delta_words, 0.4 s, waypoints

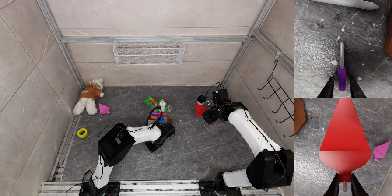R 344 720 462, -4 91 42, 85 -19 49, 20. L 37 879 351, -11 98 13, 77 0 64, 26. Camera 897, 0 77 64, 100 0 0

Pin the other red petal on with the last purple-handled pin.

R left 91 up 59 away 37 tipaway 16 cw 5 tipleft 20 close 15 L right 8 up 109 near 13 tipaway 12 cw 13 tipright 6 open 1
